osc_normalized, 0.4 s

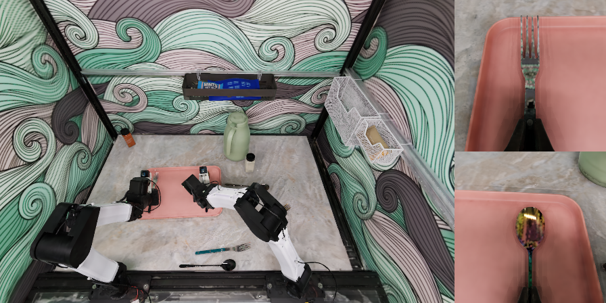R 380 30 16, 65 4 -76, 8 -100 1, 4. L 361 273 22, 69 4 -73, 5 -100 0, 10. Camera -116 -58 877, 65 -1 -76, -1 -100 1

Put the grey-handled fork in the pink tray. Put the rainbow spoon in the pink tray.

[0.002, -0.001, 0.000, 0.000, -0.004, 0.003, 1.00, 0.000, 0.000, 0.000, 0.000, 0.000, 0.000, 1.00]
